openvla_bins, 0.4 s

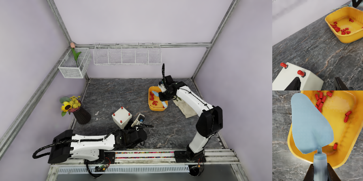R 201 66 880, -18 37 91, 96 -15 25, 19. L -4 195 749, 16 -49 86, 87 49 11, 47. Camera 877, 0 -63 -78

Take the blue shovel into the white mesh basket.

91 136 121 119 134 143 20 138 127 138 137 124 123 132
